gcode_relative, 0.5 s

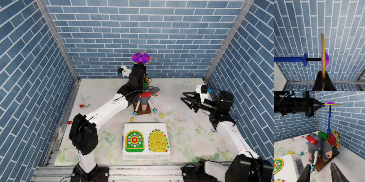R 324 -207 301, 51 86 -5, 86 -51 0, 35. L 483 30 395, 99 -11 1, -1 0 100, 4. Camera -123 63 882, 64 -2 -77, -1 -100 1

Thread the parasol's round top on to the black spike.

T1 G91 G1 X0.0 Y0.0 Z0.0 A0.0 B0.0 C0.0 S34.8
T2 G91 G1 X0.1 Y-1.7 Z-9.5 A-0.5 B0.0 C-0.5 S0.0
